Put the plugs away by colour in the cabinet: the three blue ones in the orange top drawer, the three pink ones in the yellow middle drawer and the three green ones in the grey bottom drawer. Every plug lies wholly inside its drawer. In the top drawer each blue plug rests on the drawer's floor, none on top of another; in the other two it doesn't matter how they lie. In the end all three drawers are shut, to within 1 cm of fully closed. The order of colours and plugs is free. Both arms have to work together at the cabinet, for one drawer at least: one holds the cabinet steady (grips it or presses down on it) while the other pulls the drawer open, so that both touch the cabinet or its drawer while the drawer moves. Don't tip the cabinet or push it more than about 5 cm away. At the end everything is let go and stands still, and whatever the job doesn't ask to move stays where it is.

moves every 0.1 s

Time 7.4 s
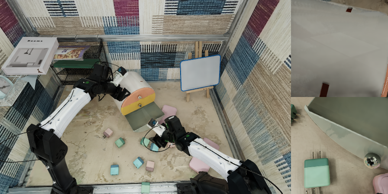C552 R510701341441570541552494585068 L473662383554570547568497426079

R490522477488490492500 L507470412502552509500
R494529481488495494500 L511471416506553509500
R500523486490497495500 L512474418509554509500
R503512491493499498500 L517479423512557509500
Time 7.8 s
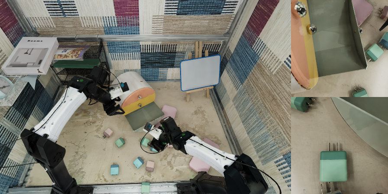C552 R508706337443576532546497589068 L472663357556582511526495404079

R503508492495499498500 L521484428514559509500
R503508492494499498500 L524492435517558509500
R503508492494499498500 L525503442517556509500
R503508492494499498500 L527514446519554510500
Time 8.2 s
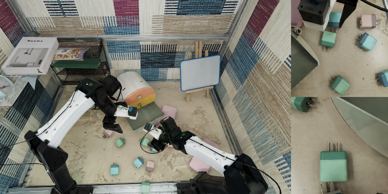C552 R508706337443576532546497589068 L478665333543589485469499405079

R503508492494499498500 L528522448520552510500
R502507493495499499500 L528527447520551510500
R502505495496500499500 L530526448522550507500
R501502497 L533525451524550503500
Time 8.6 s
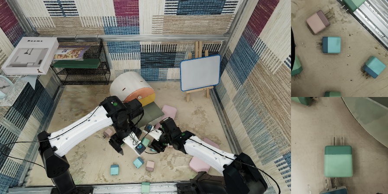C552 R509707335444578528545500589068 L484678310513596476424494436079

L536526453525549500500
L541526453525548495500
L545527451524547492500
L546531458520539489500
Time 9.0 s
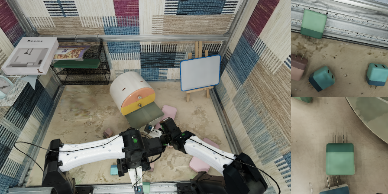C552 R509708335444578527545501589068 L489690288494599491402492483079

R499499502 L548536465515531488500
L541536481509518490500
R500499502 L535534493504508491500
R499498501 L531518500502503489500
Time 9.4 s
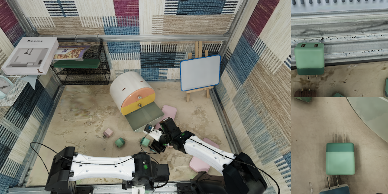C552 R509708334444579527545501589068 L491703281488599499401488502079

R499498501 L530504501502502487500
R499498501 L530496501501502486500
R500498502 L528494500501502487500
R500498502 L526494500501502488500
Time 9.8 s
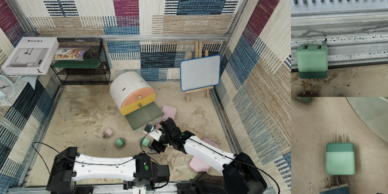C552 R509708334444579527545501589068 L493705281490600499401490502079

R499498501 L525494500501501489500
R499498501 L523494500501501490500
R499498501 L520493500501501491500
R500498502 L515494500501501493500
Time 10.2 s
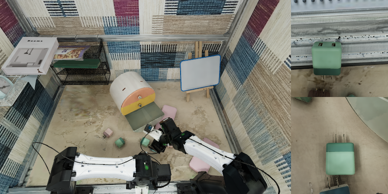C552 R509708334444579527545501589068 L497704281497600500400497503079

R500498502 L509496499500501496500
R500498502 L504497499
R499498501 L501498499
R499498501 L500499498
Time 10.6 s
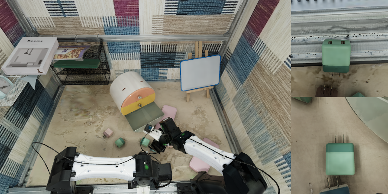C552 R509708335444578527545501589068 L499704282500600500400500503079

L499500498
L498499499
L498500500
hold
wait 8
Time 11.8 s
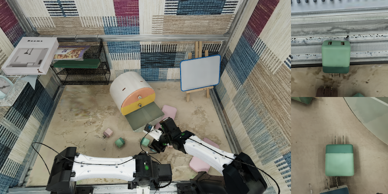C552 R509708335444578528545501589068 L499704281500600500400500504079

R491508508503499502511
R483515516506499504511
R479528517505499503506 L503500499500499499500
R479538512502499501500 L506500500500499497500
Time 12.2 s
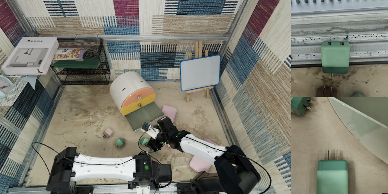C552 R505710339442575530545499589079 L499704281499600500400499504079

R483540505499500499500 L511515498500500496500
R485537504498501499500 L517530496500500494500
R493527501498501498500 L515543494500501496500
R500521497498501498500 L513550494
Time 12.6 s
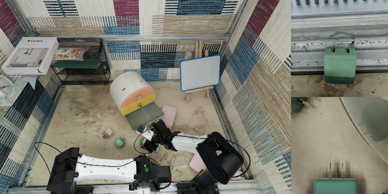C552 R499720341441576528543500590079 L500710281502600500400502504079

R503515496498501498500 L509550495500501499500
R504515495498501498500 L505547496500500500500
R506518493497502497460 L504533497500500500500
R506519492496501496460 L503522498500500501500
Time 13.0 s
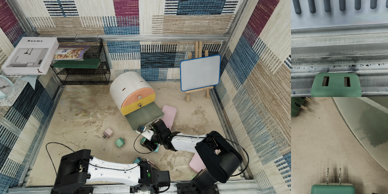C552 R498720342440575529543499590050 L500722280500600500400500505079

R509520489495501495460 L503515498
R511521487493501494479 L502513498
R513511484492501492480 L501513498500500501460
R515501482491501491480 L500513498500500502460
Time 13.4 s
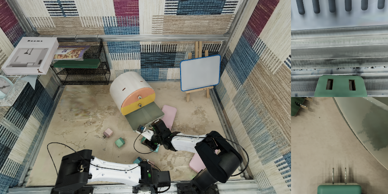C552 R499720341441576528543500590040 L501722280501600500400501505051

R517487482491501491480 L496513498500500503460
R515474487494500492490 L492512497500500505479
R525474491496499494490 L490497499500501506481
R537481492497497494490 L489483501500501506481
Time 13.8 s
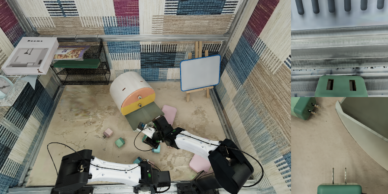C552 R502710340443577527543500591040 L500722280499600500400499505040

R558495493496497494490 L491470520500498503481
R569502494495496494490 L500459539501494497490
R569507502495497495490 L503456563502487492490
R564511507494497496490 L503458578503483490490
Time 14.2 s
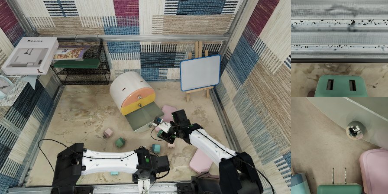C552 R525707346448580531548497587040 L499712293502600500400502496040

R547512517494498497490 L500463581504482490490
R533510528494499498490 L498467580504482491490
R517509529495498499490 L498467578505483492490
R507509525495499500490 L499466578505482492490
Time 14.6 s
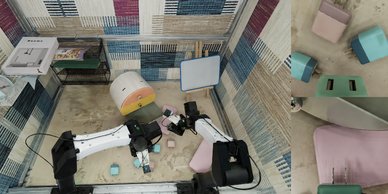C552 R537708358452582532551497586040 L498700320512599507405513473040

R501508511495498501490 L500470579505482493490
R499508500494499502490 L498478578504481495490
R499507493494499502490 L497483577503482497490
R498508491494499502490 L496483576503482497490
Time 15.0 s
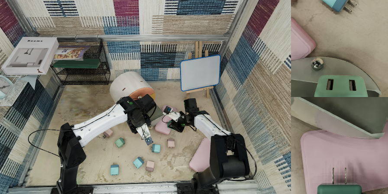C552 R537708361452582532551497586040 L498689347518597516413523456040

R498508491494499502490 L501487572504487496490
R498508492495499501490 L504492567504490496490
R499507493495499501490 L503512545502494498490
R499505494497499501490 L502530525
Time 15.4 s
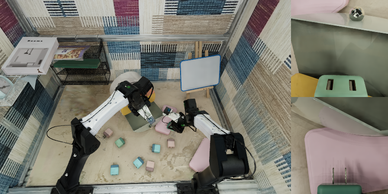C552 R537709360451583528551500586040 L498685367521595524421530447040

R500503496 L500531507498499502490
R500501498 L504518506
L509502510503500497490
L508500510503500497490
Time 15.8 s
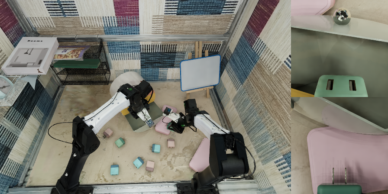C552 R537710360451582527550501587040 L497691367518596520420526446040

L507501508503500497490
L507501508502500497490
L506502507
L504503504
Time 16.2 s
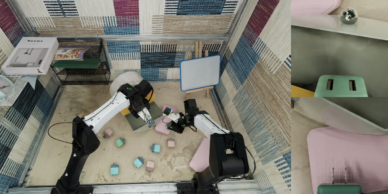C552 R537710360451582527550501587040 L498690368520596522420529447040

L502503504
L501503503
L500503502
hold
